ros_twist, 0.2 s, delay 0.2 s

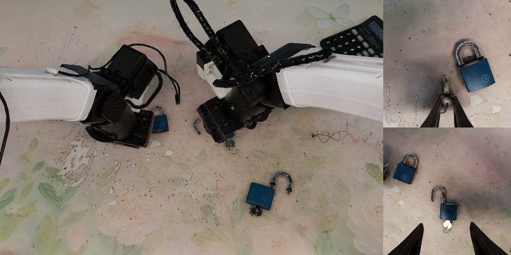R 334 -57 70, 34 23 -91, 55 -83 -1, 68. L 330 119 17, 33 -7 -94, -22 -98 0, 19. Camera -117 -12 716, 56 2 -83, 2 -100 -1

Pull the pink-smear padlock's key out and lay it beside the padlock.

right_twist: {linear: {x: 0.017, y: -0.001, z: -0.086}, angular: {x: 0.03, y: -0.02, z: -0.18}}
right_gripper: {position: 0.068}
left_twist: {linear: {x: -0.001, y: 0.001, z: 0.013}, angular: {x: 0.01, y: 0.00, z: 0.00}}
left_gripper: {position: 0.031}
